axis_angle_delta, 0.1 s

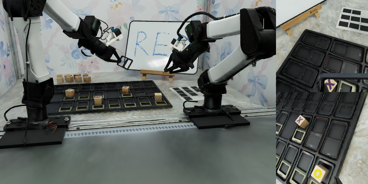R 199 -197 131, 51 54 -67, 37 -84 -39, 31. L 308 14 161, 32 -76 -57, -93 -36 -3, 5. Camera -756 90 373, 93 -15 -32, -16 -99 0

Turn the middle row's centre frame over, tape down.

right position: -1.0 -4.0 -3.2; rotation: -0.58 0.73 -0.37 22.6; gripper: 3.2
left position: 0.7 2.0 -4.6; rotation: 0.98 0.18 -0.08 24.3; gripper: 0.0
